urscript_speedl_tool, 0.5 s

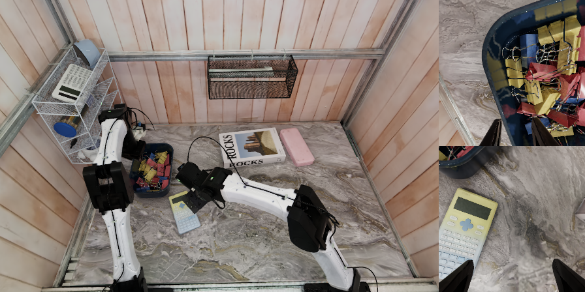R -68 787 435, -17 87 45, 71 -20 67, 88. L -336 781 585, -2 100 9, 98 4 -20, 31. Camera 886, 0 77 64, 100 1 0

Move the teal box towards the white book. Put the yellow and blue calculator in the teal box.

speedl(in_tool([-0.011, -0.098, -0.019, 0.02, 0.00, 0.47]), a=5) # right
rq_move(0) # right
speedl(in_tool([0.000, 0.000, 0.001, 0.00, 0.00, 0.00]), a=5) # left
rq_move(163) # left
